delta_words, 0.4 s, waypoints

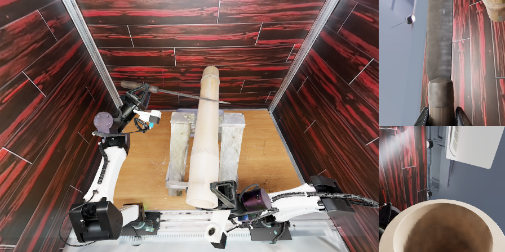R 27 417 125, -67 -74 5, 74 -67 -8, 76. L -159 360 471, 63 -42 65, 4 86 51, 25. Camera 878, -1 78 63, 100 1 0

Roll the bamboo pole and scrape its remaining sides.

R left 1 down 2 tipright 1 close 41 L right 10 up 1 away 140 tipaway 4 ccw 4 tipleft 4 close 25
